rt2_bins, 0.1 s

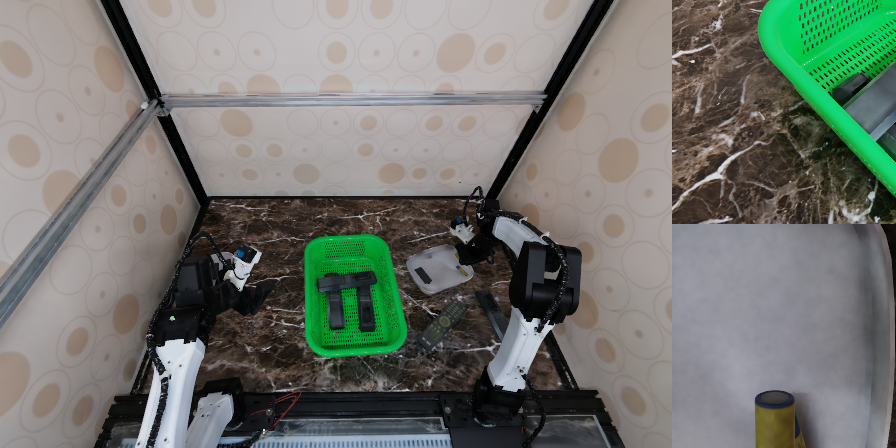R 410 -362 58, 16 5 -99, 32 -95 0, 9. L 248 245 223, 68 -46 -57, -56 -83 0, 72. Camera -129 65 881, 65 -1 -76, -1 -100 1

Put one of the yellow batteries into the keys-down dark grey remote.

0 117 124 129 127 133 125 255 128 128 128 128 128 128 56
